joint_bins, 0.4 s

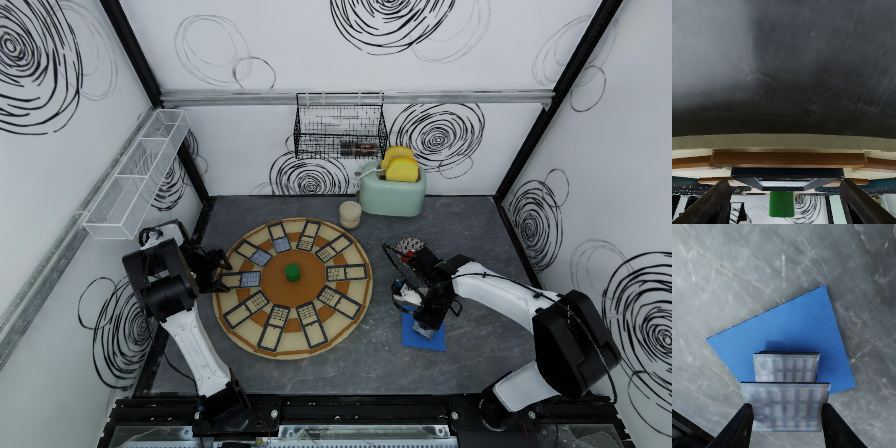R joints 30 89 55 -56 -1 -29, 220 -182 67, 0 0 -100, 84 -54 0, 51. L joints 26 127 93 -70 28 -65, 359 406 43, 5 -51 -86, 99 11 -1, 74. Camera -123 66 885, 64 0 -77, 0 -100 0

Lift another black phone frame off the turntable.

128 128 128 128 128 128 123 130 98 92 145 131 105 200
